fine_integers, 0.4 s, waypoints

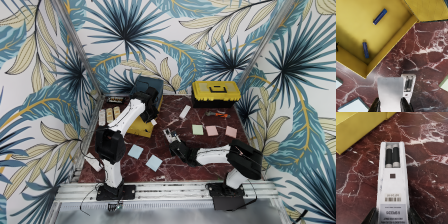R 266 -15 60, 73 28 -63, 39 -92 5, 40. L 372 122 177, 18 -14 -97, 49 -84 22, 24. Camera -113 76 901, 60 -6 -80, -3 -100 5
26556,-1459,6024,-26596,-5777,-12908,3965,37157,12165,17748,28402,7828,2095,2376

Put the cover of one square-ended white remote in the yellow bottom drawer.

29813,-12656,8403,-28294,-1879,-13716,0,43640,22698,12894,29654,7476,7724,1693
